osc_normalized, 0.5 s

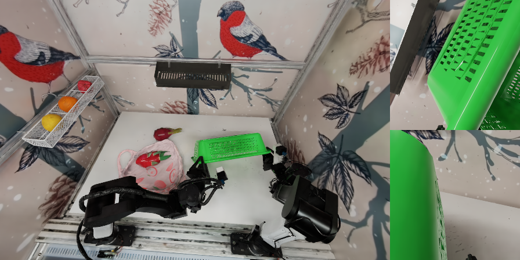R 374 -382 164, 95 30 -7, 31 -95 7, 20. L 273 -71 213, 99 -14 3, -3 -45 -89, 20. Camera -55 -59 814, 64 4 -77, 6 -100 0

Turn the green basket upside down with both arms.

[-0.002, 0.000, -0.001, 0.000, 0.000, 0.000, 0.63, -0.002, -0.002, -0.002, 0.000, 0.000, 0.000, 1.00]
